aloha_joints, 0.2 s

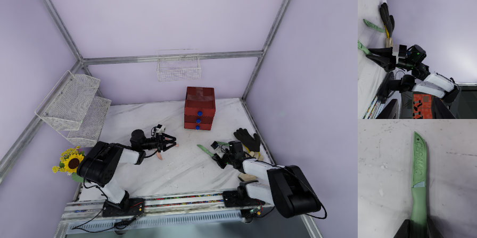R joints 6 69 12 3 -24 -29, 233 -209 14, 49 46 -74, 68 -73 0, 17. L joints -21 98 30 66 67 -89, 262 34 182, 2 -100 -1, 2 -1 100, 38. Camera -126 19 847, 63 -3 -78, -7 -100 -2
[-0.359, 1.715, 0.522, 1.156, 1.177, -1.557, 0.42, 0.111, 1.202, 0.214, 0.048, -0.413, -0.510, 0.19]

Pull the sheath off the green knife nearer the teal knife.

[-0.359, 1.715, 0.522, 1.156, 1.177, -1.557, 0.41, 0.099, 1.215, 0.212, 0.019, -0.388, -0.509, 0.00]
